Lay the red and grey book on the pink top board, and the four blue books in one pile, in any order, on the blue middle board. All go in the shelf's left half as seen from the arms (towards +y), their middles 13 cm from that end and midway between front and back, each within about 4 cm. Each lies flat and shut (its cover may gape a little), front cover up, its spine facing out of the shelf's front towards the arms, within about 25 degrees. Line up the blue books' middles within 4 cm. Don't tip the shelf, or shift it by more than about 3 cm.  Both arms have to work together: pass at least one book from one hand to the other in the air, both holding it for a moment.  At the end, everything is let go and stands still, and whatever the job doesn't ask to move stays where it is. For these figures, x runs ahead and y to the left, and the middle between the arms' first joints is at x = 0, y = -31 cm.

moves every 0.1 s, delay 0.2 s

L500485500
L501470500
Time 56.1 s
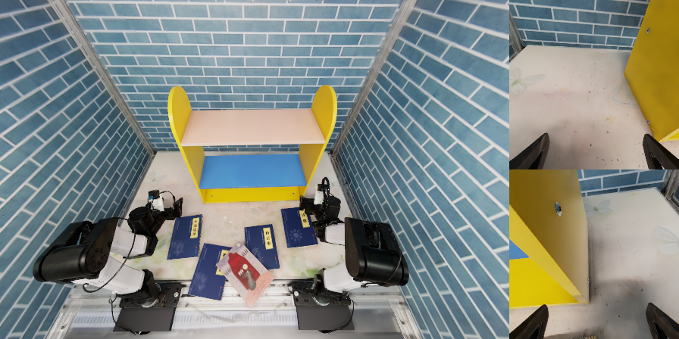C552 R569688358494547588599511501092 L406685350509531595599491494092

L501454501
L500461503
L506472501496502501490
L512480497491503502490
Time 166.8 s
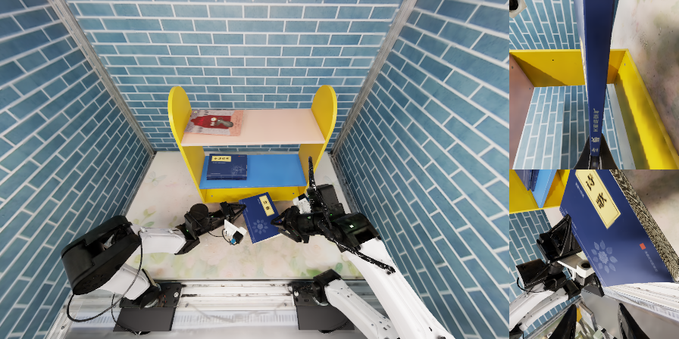C552 R518646304430568522560573467038 L492664332583514555488599492005

R471455525509523505500 L471483489499484501496
R480460529510521505500 L478484491500488499496
R478463531510525508500 L475484492500486499496
R474464530511528510500 L471487491498484501496
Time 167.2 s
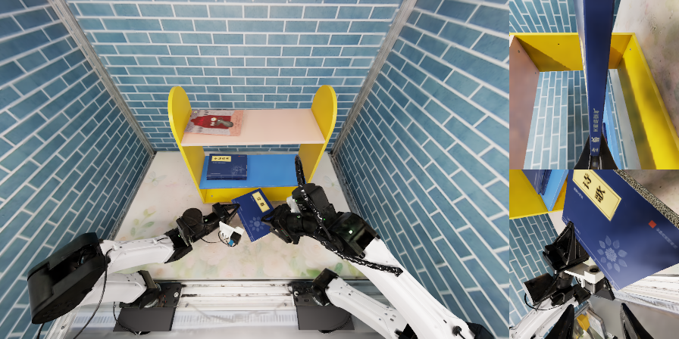C552 R510639303433568528558572462042 L486658330574514566489599491005

R469461526513526511500 L470487488498484501496
R470465530516528516506 L465479488499480500496
R474471533519531520506 L461480490498476501496
R482475531517527519500 L468490493498481502496
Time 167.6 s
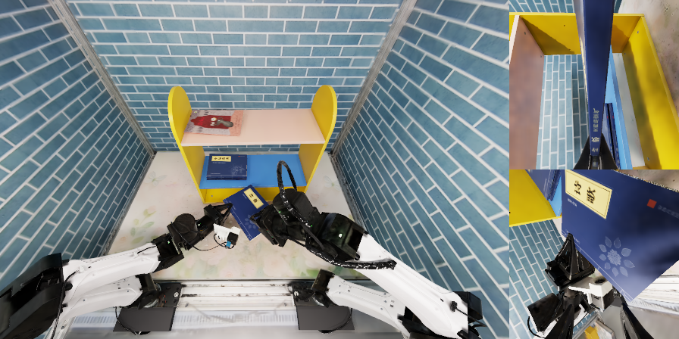C552 R502637303437568537553573458044 L480652327564514576490599490005

R487486528517527521500 L467488497498479501496
R490489529520527524500 L466485500499476501496
R491500525523526527500 L466481499500473500496
R493502524524525530500 L464477501502471498496
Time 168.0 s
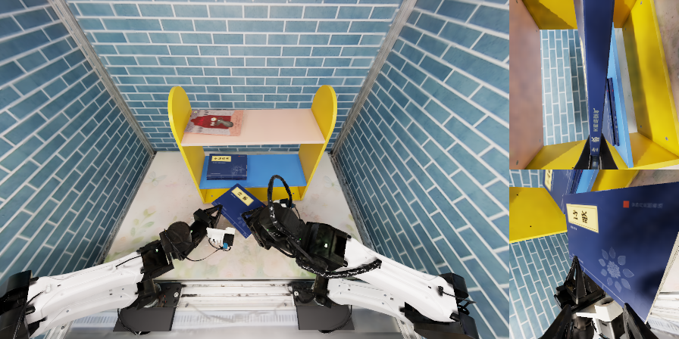C552 R496639305439558553541581458048 L471650324547518586488598485005

R497486523520522527500 L472478504502478495496
R500487520517520525500 L477474508504479490496
R501488517516518523500 L482472510505479486496
R502499513514516521500 L485476509505480487496
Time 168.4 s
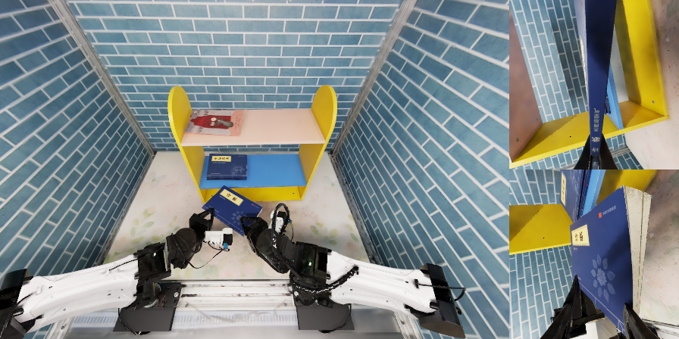C552 R493648308440539570524592469048 L463652323525525594479596480005

R502501510512513517500 L487476508506483486496
R502493507509509514500 L489474510507484483496
R502486506506507511500 L492472511508485481496
R502486504504505509500 L495473512508486481496
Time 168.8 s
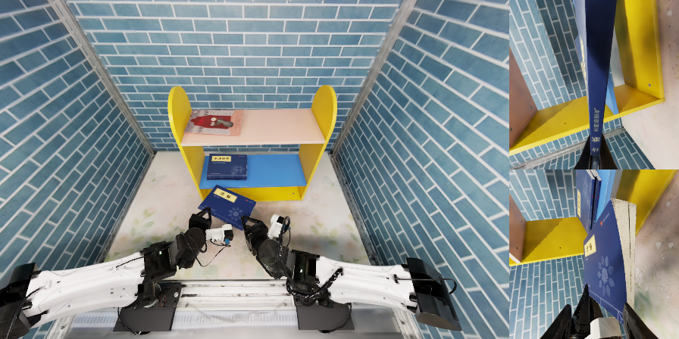C552 R493652310443523579509597478048 L459654324510526596476594477005

R502489504503505507500 L497476511507488482496
R503490504503505506500 L497480510507489484496
R503489505503505507500 L495487509505490489496
R504488505503505507500 L493493509504490492496
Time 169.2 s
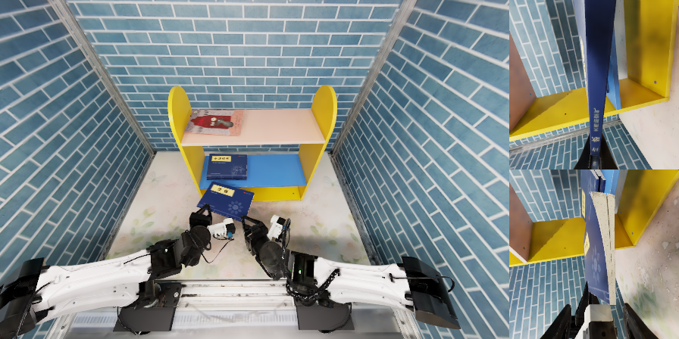C552 R493652310443520580506598480048 L458652326502522598486597479005

R504488505502505506500 L494491507504492493496
R503490503502504505500 L495488505504494493496
R502493502501502503500 L496486503504496493496
R500496501 L497486503503497493496
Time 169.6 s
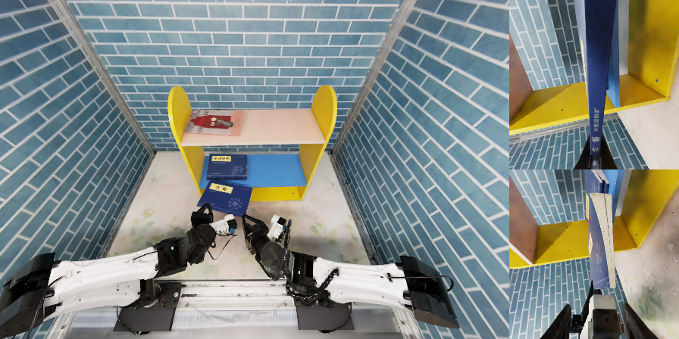C552 R494650311445516582502598482048 L457653328496521598489597479005

L497487503503498493496
L497487503503498494496
L497489502503498495496
L498491501502499496496
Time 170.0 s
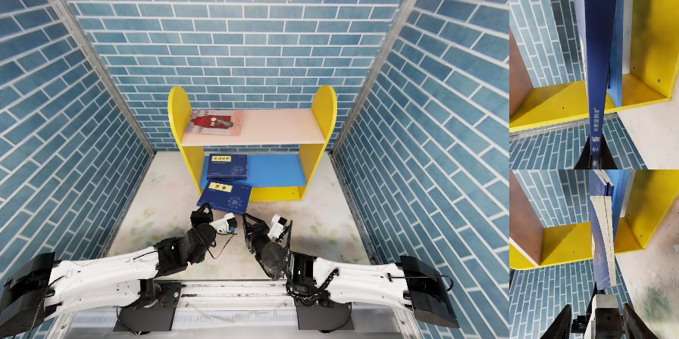C552 R494649311446514583499598483048 L457652328494520598492598480005

L499493500501499497496
L500497500
hold
L500503500
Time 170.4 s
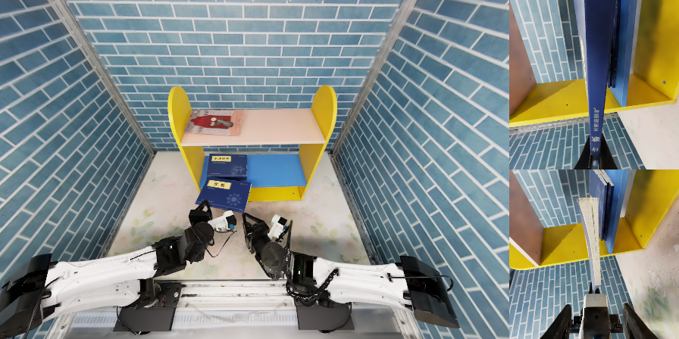C552 R494649311446514583499598483048 L456650329494518598496598482005

L500504500
L500504500
L500504500
L500503500
L500503500
L500503500
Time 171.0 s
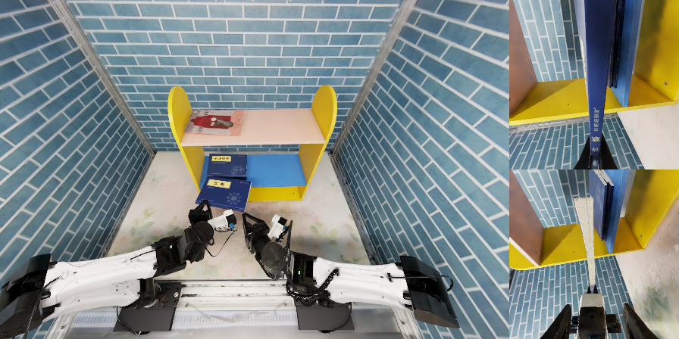C552 R494649311446514583499598483048 L456649329493517598497598482005

L500502500
hold
hold
hold
